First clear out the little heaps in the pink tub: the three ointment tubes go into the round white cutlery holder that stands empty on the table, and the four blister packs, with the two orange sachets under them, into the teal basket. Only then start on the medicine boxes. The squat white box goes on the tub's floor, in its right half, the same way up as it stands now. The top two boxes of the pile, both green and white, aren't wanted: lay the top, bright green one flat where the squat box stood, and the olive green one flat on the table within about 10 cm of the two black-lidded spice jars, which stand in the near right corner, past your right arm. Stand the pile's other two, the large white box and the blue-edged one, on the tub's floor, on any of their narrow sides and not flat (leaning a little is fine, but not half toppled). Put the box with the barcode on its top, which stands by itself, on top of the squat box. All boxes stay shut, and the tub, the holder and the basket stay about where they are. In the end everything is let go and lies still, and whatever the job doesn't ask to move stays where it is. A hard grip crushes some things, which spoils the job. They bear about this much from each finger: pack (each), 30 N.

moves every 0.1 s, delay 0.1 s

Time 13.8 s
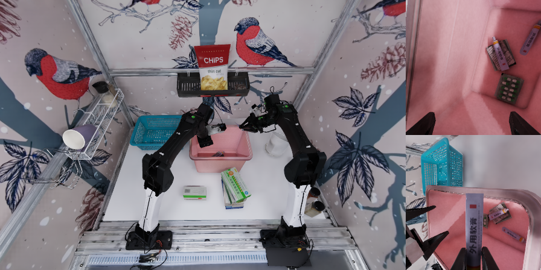C549 R551661401430566527569573499014 L506675393524590536521531407076

R526466509495518515500 L508542488485513510500
R526467510496518515500 L503543486485511509500
R526468510496518514500 L501542485484510508500
R526470510496518514500 L498542482484509507500
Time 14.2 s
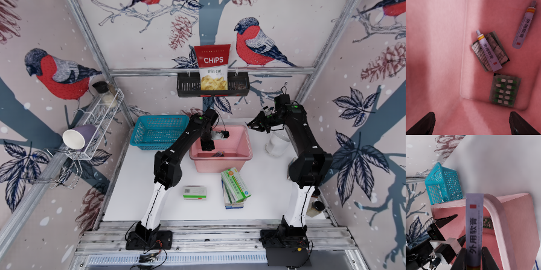C549 R562661403432565534559576472014 L509689393518596523509521403076

R526472509496518514500 L498540482484508505500
R527473509496519513500 L494539477483507505500
R527475508496519513500 L491540475482505504500
R527476508496519512500 L488538474482504504500
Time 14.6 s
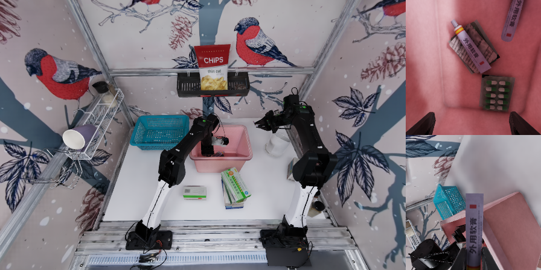C549 R573661406435565540544574449014 L508700389513599510502510401076

R528478508496519512500 L488535476484503503500
R529479508496519511500 L489528480486503502500
R530482509495520510500 L490522483488502501500
R530484509495520510500 L492517488491501500500
